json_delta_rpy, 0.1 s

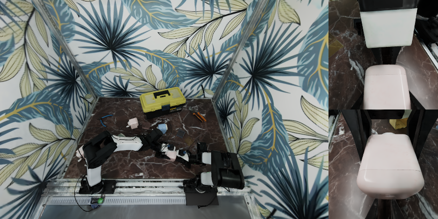R 161 -179 22, 18 84 -52, 98 -22 -2, 19. L 179 -124 61, -21 -76 -62, -96 26 0, 53. Camera -99 -65 896, 62 -2 -79, -1 -100 2

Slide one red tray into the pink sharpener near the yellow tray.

{"right": {"position": {"x": -0.5, "y": 0.5, "z": 0.0}}, "left": {"grip": 0.50}}
